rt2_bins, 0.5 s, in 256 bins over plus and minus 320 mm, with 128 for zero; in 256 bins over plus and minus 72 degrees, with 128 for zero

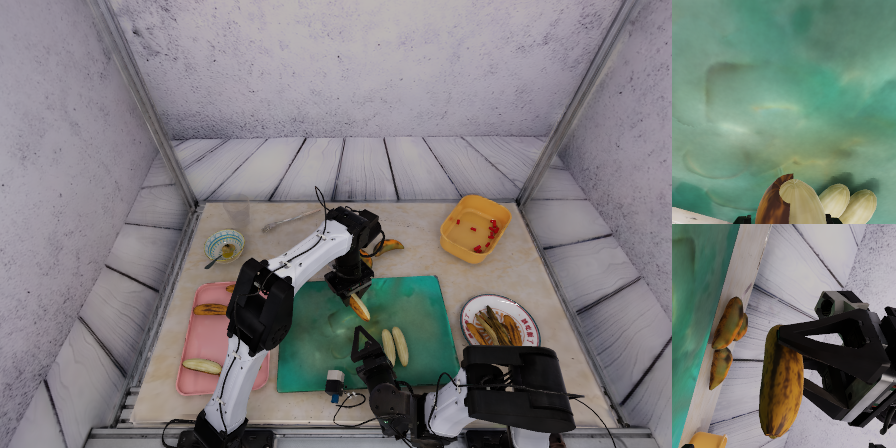R 199 5 118, 96 26 -10, 1 33 94, 71. L 309 31 112, -15 -9 -98, 53 -85 -1, 28. Camera -133 63 888, 66 1 -75, 0 -100 -1

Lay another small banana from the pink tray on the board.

0 131 128 128 139 134 132 44 128 128 128 128 129 128 174
